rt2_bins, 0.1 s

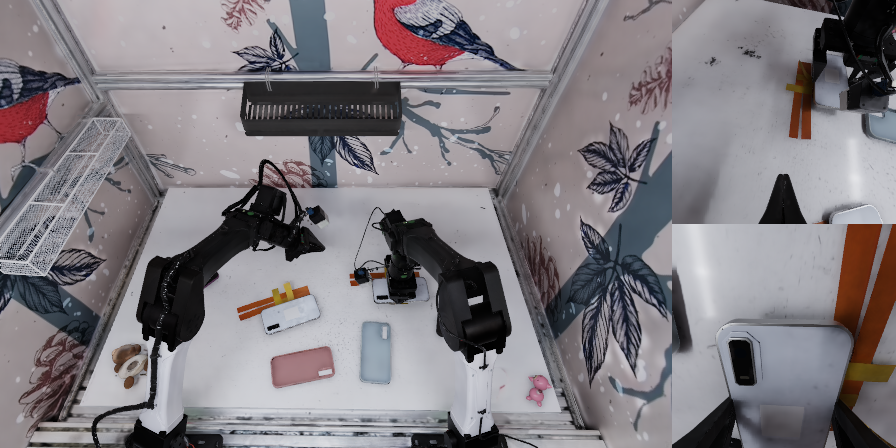R 371 -202 38, 0 0 -100, 100 4 0, 72. L 446 1 120, 7 -80 -60, -98 -16 10, 0. Camera -103 -53 912, 62 1 -78, 0 -100 -1

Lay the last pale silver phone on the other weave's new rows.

0 127 128 125 128 128 128 90 128 128 128 128 128 128 255
